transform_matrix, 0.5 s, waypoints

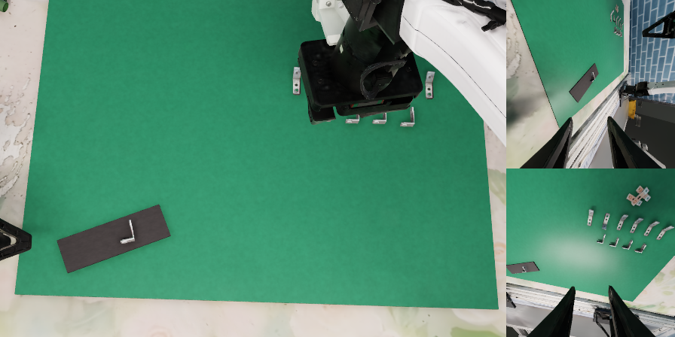R 313 -154 123, -3 6 -100, 16 -98 -6, 46. L 190 175 80, 7 -82 -57, -16 -58 80, 45. Camera 1 -3 854, 32 -8 -94, -4 -100 7
right matrix: 0.986 0.165 -0.034 0.313 0.166 -0.984 0.057 -0.154 -0.024 -0.062 -0.998 0.123; gripper: 0.046
left matrix: 0.985 -0.157 0.072 0.190 -0.033 -0.578 -0.815 0.175 0.169 0.801 -0.575 0.080; gripper: 0.045

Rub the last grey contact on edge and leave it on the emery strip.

right matrix: 0.982 0.186 -0.033 0.304 0.188 -0.980 0.070 -0.154 -0.020 -0.075 -0.997 0.127
left matrix: 0.978 -0.192 0.084 0.193 -0.031 -0.529 -0.848 0.172 0.207 0.827 -0.523 0.098; gripper: 0.046
